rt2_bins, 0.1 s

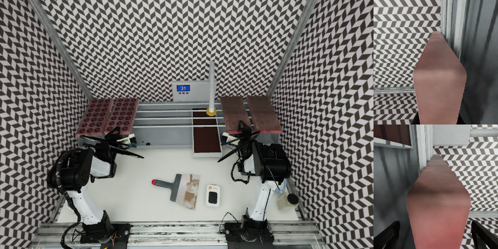R 470 -334 136, 100 2 -1, 1 -1 100, 86. L 458 325 149, 100 1 -4, -4 2 -100, 24. Camera -112 -53 879, 64 1 -77, -1 -100 -1

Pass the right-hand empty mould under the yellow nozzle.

0 128 128 128 128 128 128 18 128 128 126 128 128 128 255
